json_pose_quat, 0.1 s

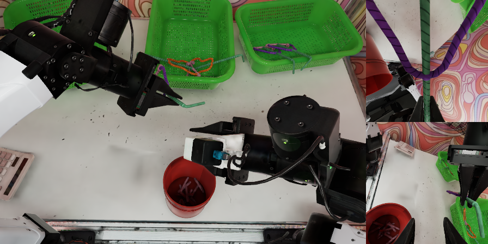R 157 -25 270, 36 81 -47, 88 -11 47, 37. L 247 17 271, 3 -77 -63, 72 -42 56, 7. Camera -16 15 690, 45 -3 -89, -1 -100 3
{"right": {"position": [0.157, -0.025, 0.270], "rotation": [0.150, -0.562, -0.648, -0.492], "gripper": 0.037}, "left": {"position": [0.247, 0.017, 0.271], "rotation": [0.401, 0.830, 0.357, -0.154], "gripper": 0.007}}

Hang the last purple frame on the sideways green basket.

{"right": {"position": [0.186, -0.035, 0.288], "rotation": [0.029, -0.570, -0.662, -0.485], "gripper": 0.038}, "left": {"position": [0.259, 0.026, 0.251], "rotation": [0.361, 0.834, 0.394, -0.140], "gripper": 0.004}}
